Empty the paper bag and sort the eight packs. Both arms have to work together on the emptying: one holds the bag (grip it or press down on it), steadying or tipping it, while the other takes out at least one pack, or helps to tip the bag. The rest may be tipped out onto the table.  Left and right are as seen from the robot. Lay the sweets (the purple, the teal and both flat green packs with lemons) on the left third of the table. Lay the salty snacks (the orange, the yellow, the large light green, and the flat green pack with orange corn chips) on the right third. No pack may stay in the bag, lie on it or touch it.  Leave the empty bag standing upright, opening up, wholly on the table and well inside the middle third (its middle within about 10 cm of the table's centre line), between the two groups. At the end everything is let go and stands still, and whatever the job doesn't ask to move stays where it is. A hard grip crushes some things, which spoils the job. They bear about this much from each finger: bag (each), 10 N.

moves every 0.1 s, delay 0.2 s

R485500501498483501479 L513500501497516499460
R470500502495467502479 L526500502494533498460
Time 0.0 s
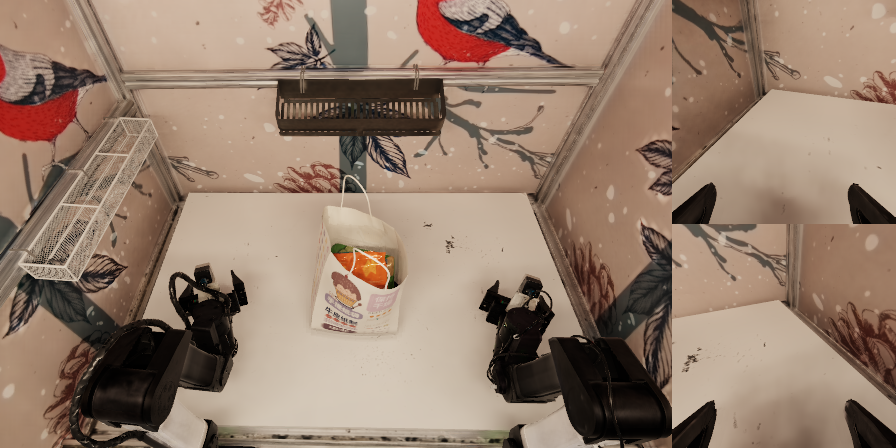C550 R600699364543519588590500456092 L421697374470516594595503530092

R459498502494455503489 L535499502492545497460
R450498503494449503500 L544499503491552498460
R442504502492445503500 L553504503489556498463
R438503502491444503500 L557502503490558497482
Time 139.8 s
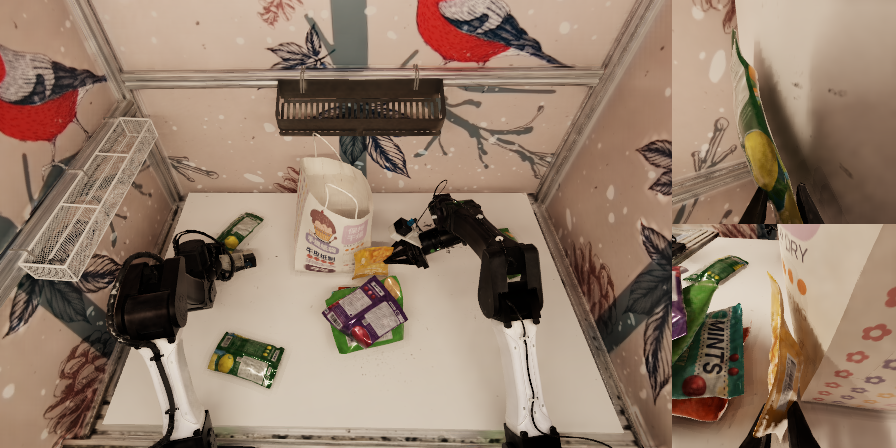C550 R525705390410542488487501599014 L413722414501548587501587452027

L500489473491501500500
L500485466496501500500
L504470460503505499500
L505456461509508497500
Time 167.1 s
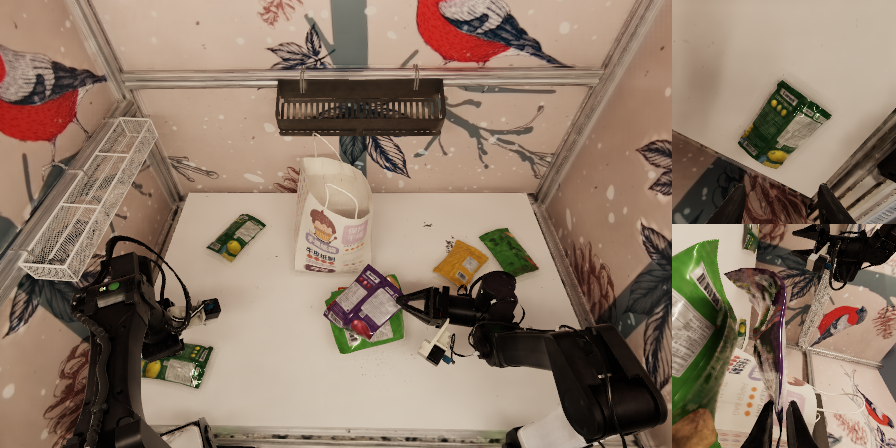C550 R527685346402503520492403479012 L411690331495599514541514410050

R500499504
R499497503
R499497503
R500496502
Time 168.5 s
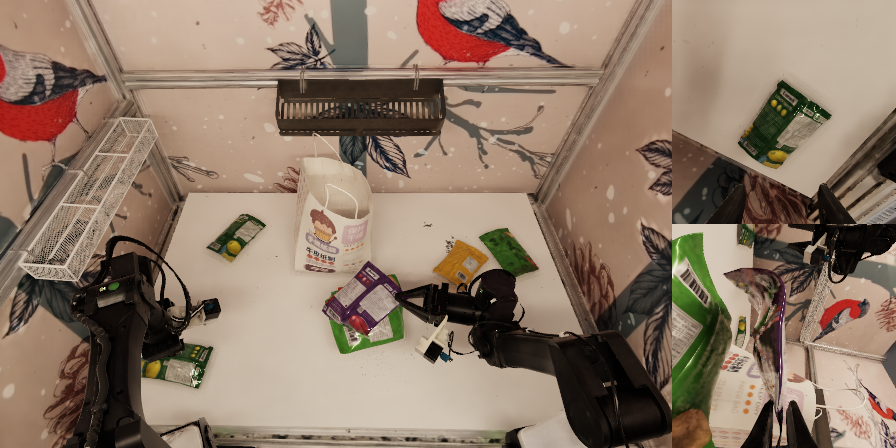C550 R525683347403504522492402482012 L411690331495599514541514410050

R447494506496511498500
R444496510494514498500
R444502515493516497500
R444509520492518496500
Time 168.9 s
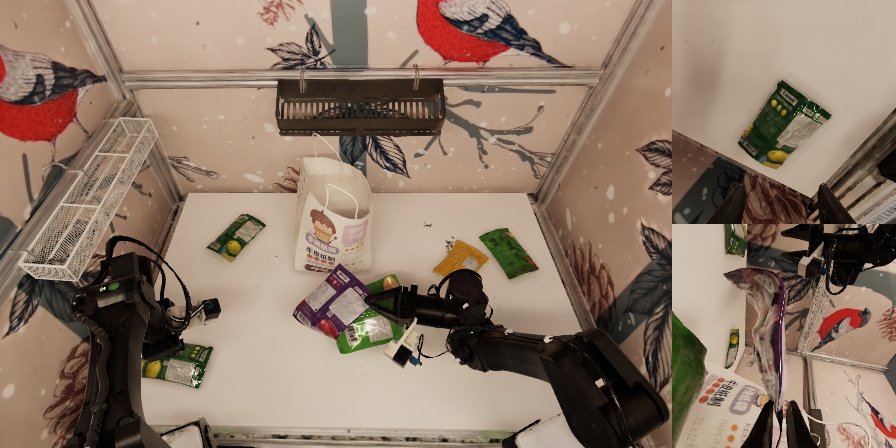C550 R508679344402504522492402483012 L411690331495599514541514410050

R445516525491520495500
R445517528492521495500
R446517531492522495500
R447518533493523496500
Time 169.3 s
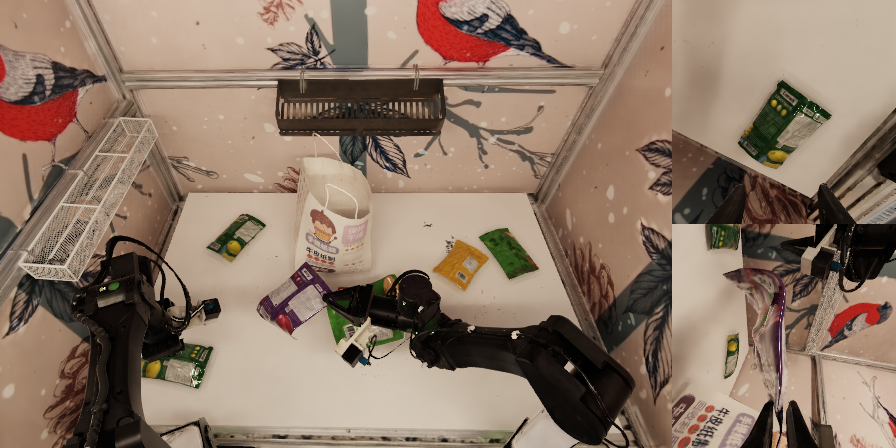C550 R486679346405509531487401490012 L411690331495599514541514410050

R449521534493523496500
R450524535494522496500
R453529536495522495500
R455531536495521495500
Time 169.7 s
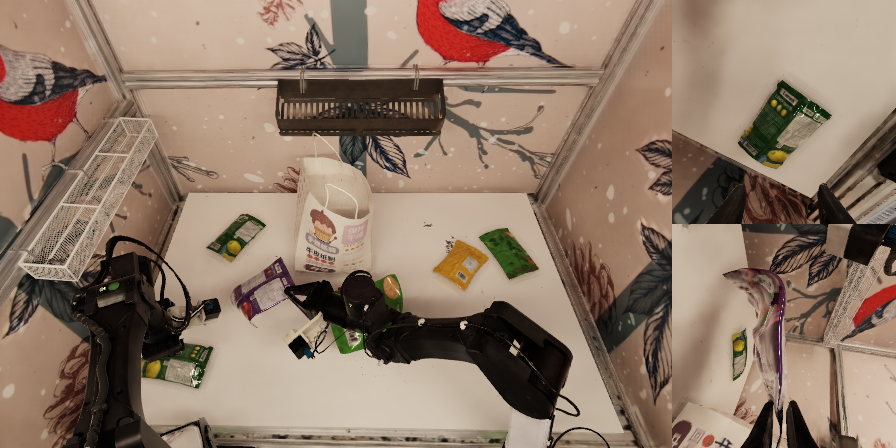C550 R466684353412516545482402499012 L411690331495599514541514410050

R459537536496520495500
R462541536497519495500
R472541531498516496500
R480540525499514496500
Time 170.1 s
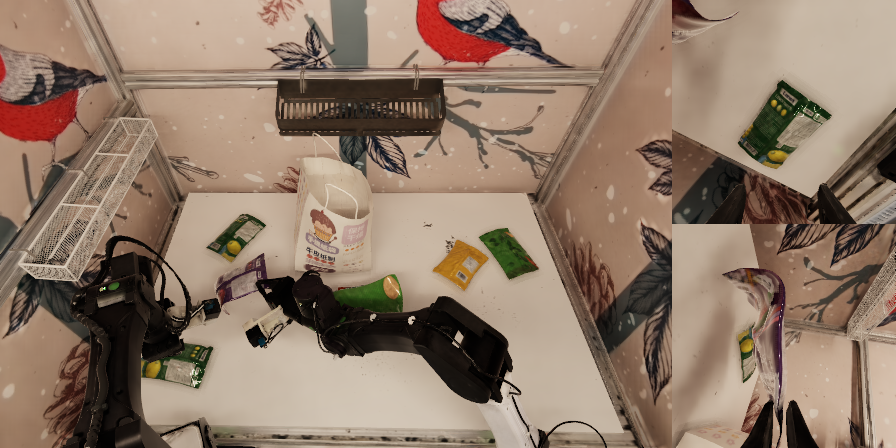C550 R449692363422522559478403507012 L411690331495599514541514410050

R491531517500510497500
R495523512501507499500
R498517508502505500500
R498517507502504501500
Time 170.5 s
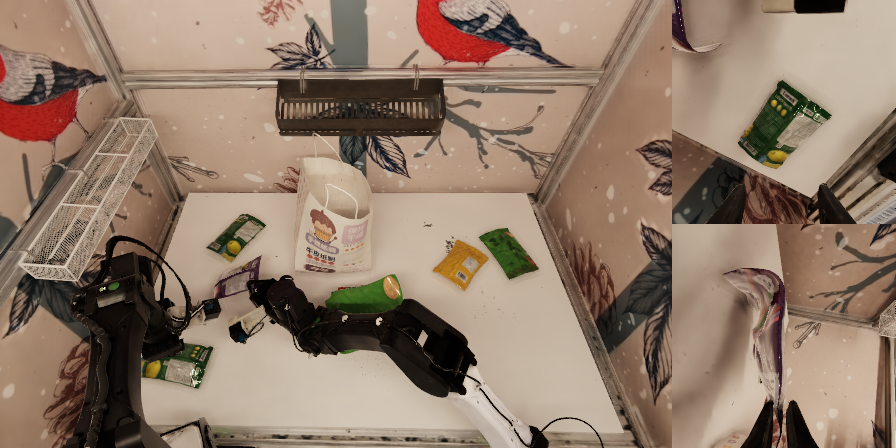C550 R442703370430527566474404512012 L411690331495599514541514410050

R498516505502503501500
R499514504
R500513503
R500512503
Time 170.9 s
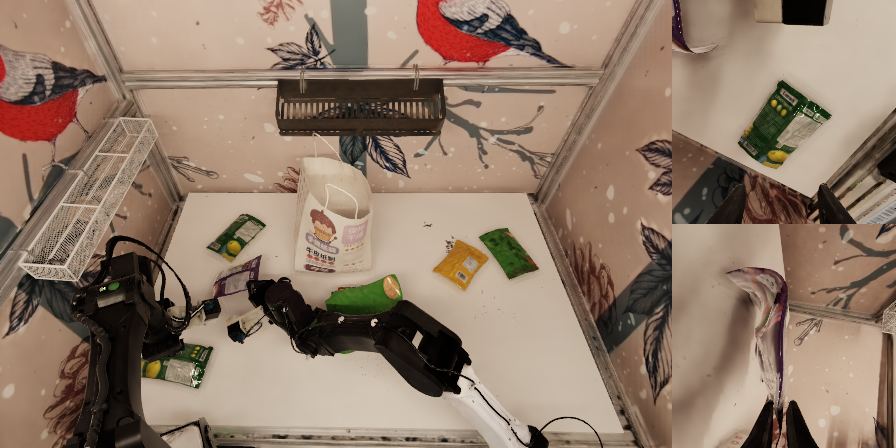C550 R441705371432526568475404511012 L411690331495599514541514410050

R501512503
R500512503
R501511502
R501509501
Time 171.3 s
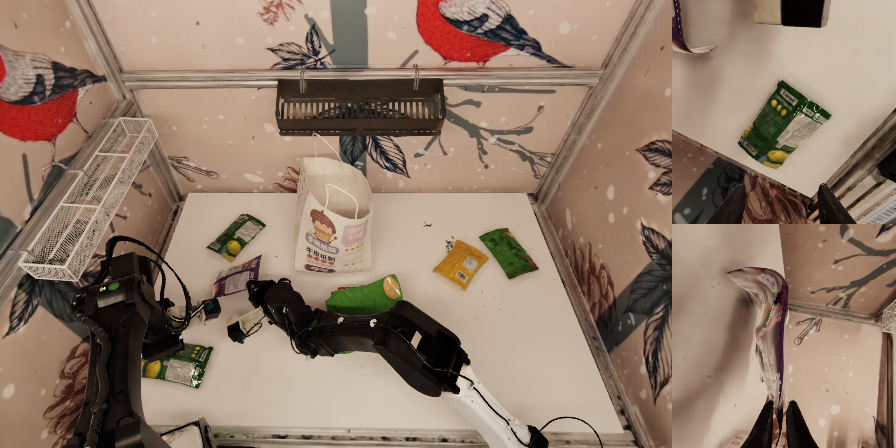C550 R441706371432525569475404511012 L411690331495599514541514410050

R501506501
R501505500
R501504500
R501504500
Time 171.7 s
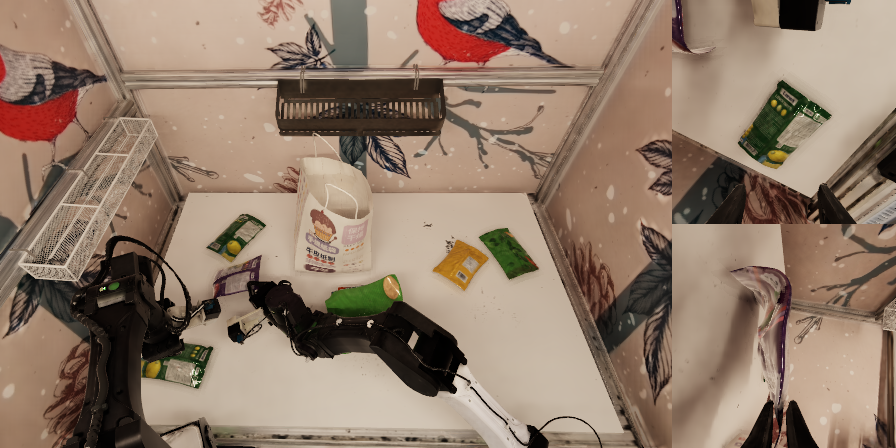C550 R441707371433524570476403510012 L411690331495599514541514410050

R501503500
R501503500
R501503500
R501503500
R501503500
R501503500
R501503500
R501503500
R501502500
R501502500
R501502500
R501502500
R500502500
R500509499495500497526
R500516499490501495526
R500521500485502494515
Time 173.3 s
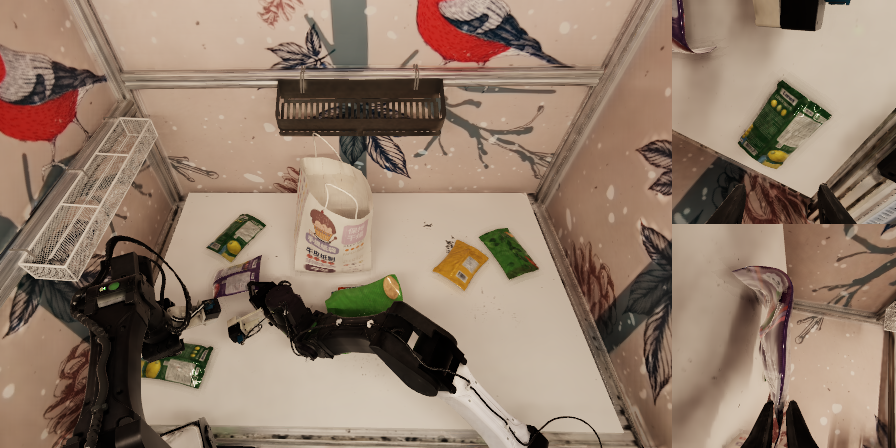C550 R441708371433526570474404511017 L411690331495599514541514410050

R497517501483503495500
R497514500482503496500
R497515498481503496500
R500516495483502495500
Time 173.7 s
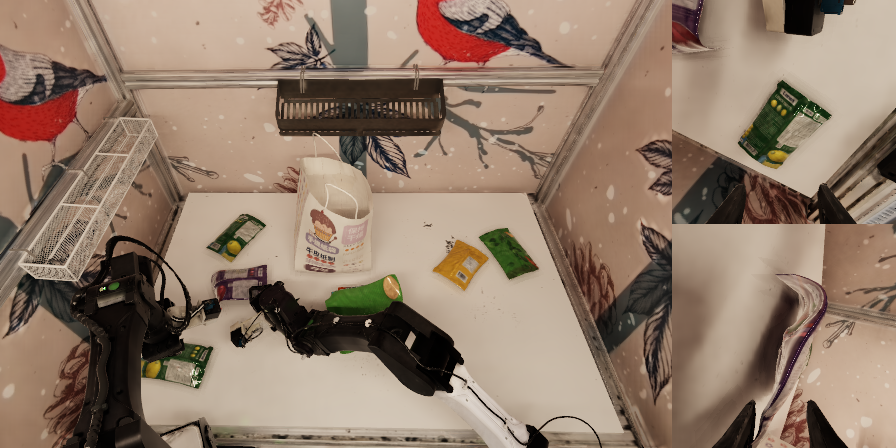C550 R442717371438542566465410524036 L411690331495599514541514410050

R503515494485502494500
R510509488489501496500
R515503484493501499500
R522493476495500501500
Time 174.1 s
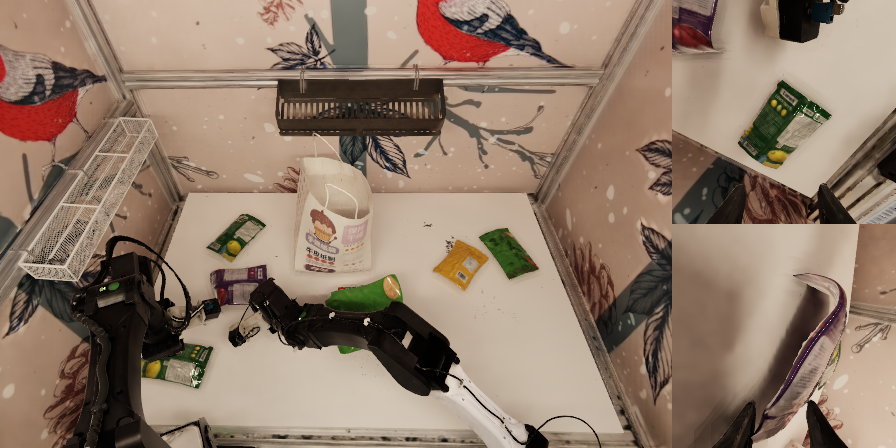C550 R442722370444555561459417537036 L411690331495599514541514410050

R529486471495500500500
R530466472493500504500
R526445474492501510500
R530424475489502518500
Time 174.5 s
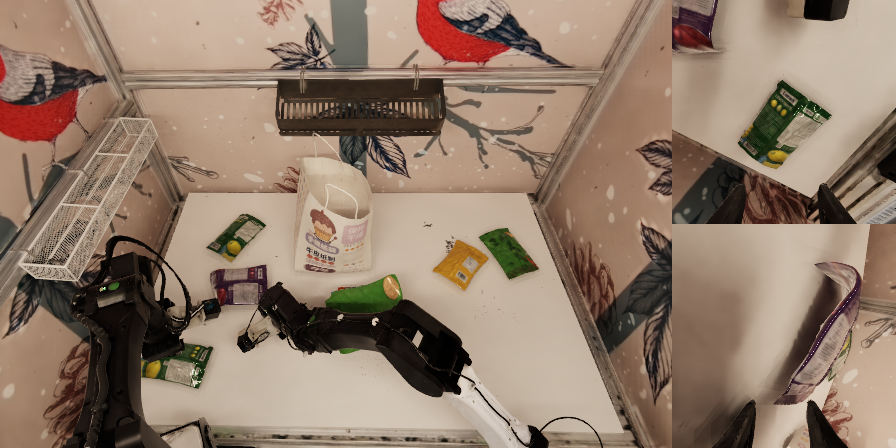C550 R450722365446559560458419541036 L411690331495599514541514410050

R534405478487504526500
R548408480481506531500
R559420483476507534500
R569438486470508534500
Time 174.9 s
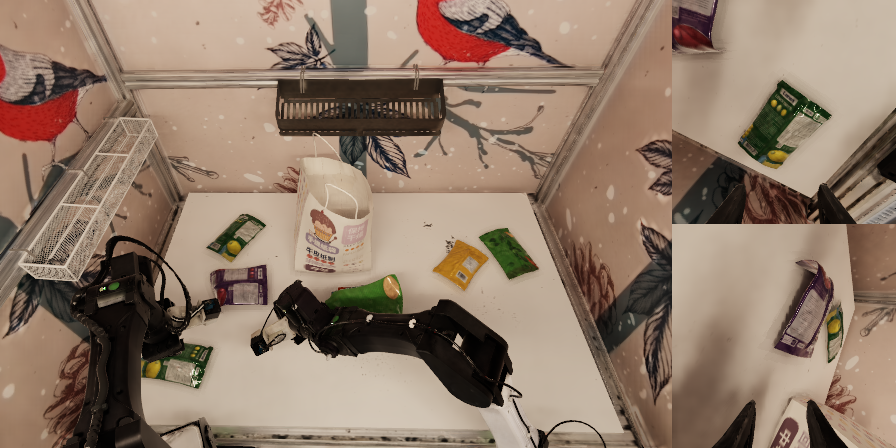C550 R461706356441559555467420550036 L411690331495599514541514410050

R571449484467507535500
R570455483464506536500
R570458481462505537500
R571468485457504537500
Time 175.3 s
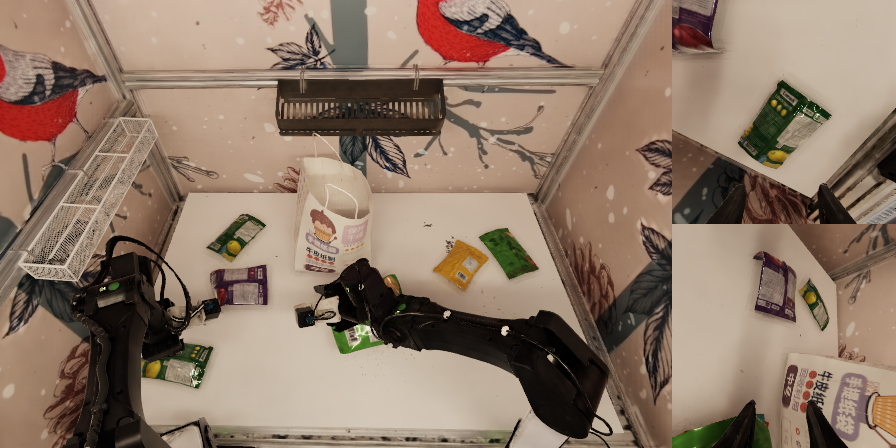C550 R486689354432553550498430571036 L411690331495599514541514410050

R572478487453503536500
R571492490448501535500
R569501489445499535500
R565509489443497536500
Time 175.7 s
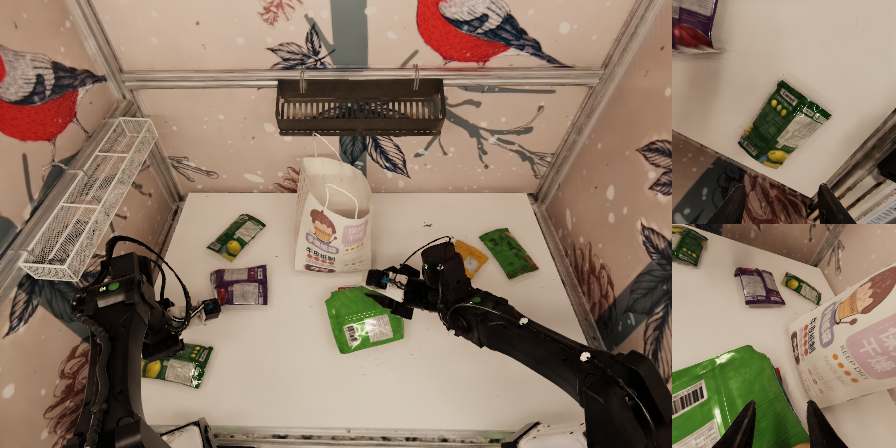C550 R515681357422545544530465589036 L411690331495599514541514410050

R562516489441495536500
R543532492443491536500
R526537496449490536500
R499532491464489531500
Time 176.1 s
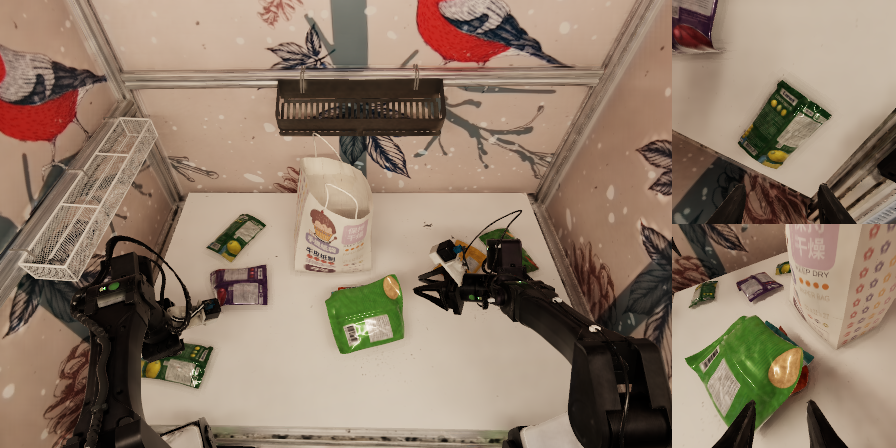C550 R542689362413539530542527587036 L411690331495599514541514410050

R481520487475490525500
R474499488488493519500
R473489494495495515500
R482487497498497512500
